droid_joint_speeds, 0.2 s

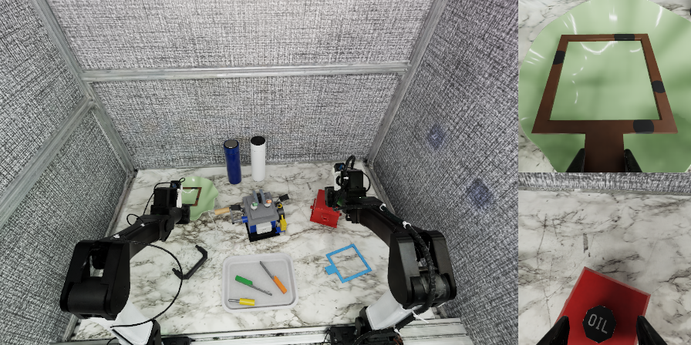R joints 1 92 58 -8 0 -1, 446 -298 146, 75 1 -66, 2 -100 1, 51. L joints -5 95 52 -3 -4 0, 432 277 97, 70 0 -72, -4 -100 -5, 27. Camera -124 6 885, 68 -3 -73, -5 -100 -1

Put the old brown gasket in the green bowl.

[0.00, 0.00, 0.00, 0.00, 0.00, 0.00, 0.44, 0.00, 0.06, -0.08, 0.11, 0.00, 0.00, 1.00]
